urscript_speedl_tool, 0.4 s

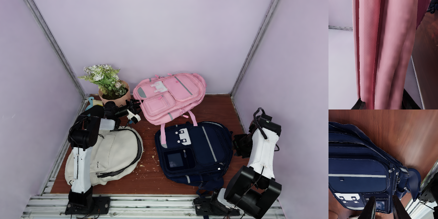R 334 708 325, -11 99 12, 15 13 -98, 21. L -142 703 632, 93 -10 34, 11 99 0, 38. Camera 876, -1 77 64, 100 1 0

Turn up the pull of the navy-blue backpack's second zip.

speedl(in_tool([-0.009, 0.049, 0.086, -0.11, -0.51, 0.30]), a=5) # right
rq_move(192) # right
speedl(in_tool([0.001, 0.001, 0.000, 0.00, 0.00, 0.00]), a=5) # left
rq_move(255) # left
